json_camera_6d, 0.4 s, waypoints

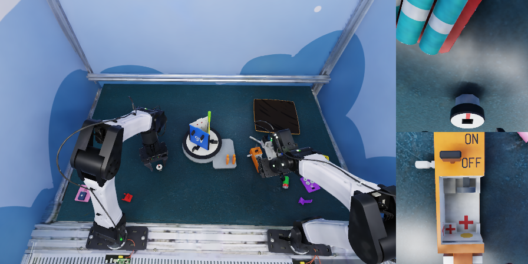R 270 140 861, -8 26 96, 97 -19 13, 57. L -163 137 889, 8 77 64, 94 -27 22, 45. Camera 847, 0 -57 -82
{"right": {"position": [0.270, 0.140, 0.861], "rotation": [-0.217, -0.947, 0.236, 0.973, -0.190, 0.133], "gripper": 0.057}, "left": {"position": [-0.163, 0.137, 0.889], "rotation": [-0.341, -0.579, 0.740, 0.937, -0.273, 0.218], "gripper": 0.045}}

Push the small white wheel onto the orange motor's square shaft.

{"right": {"position": [0.270, 0.140, 0.861], "rotation": [-0.217, -0.947, 0.236, 0.973, -0.190, 0.133], "gripper": 0.058}, "left": {"position": [-0.158, 0.143, 0.902], "rotation": [-0.312, -0.606, 0.732, 0.947, -0.262, 0.187], "gripper": 0.045}}
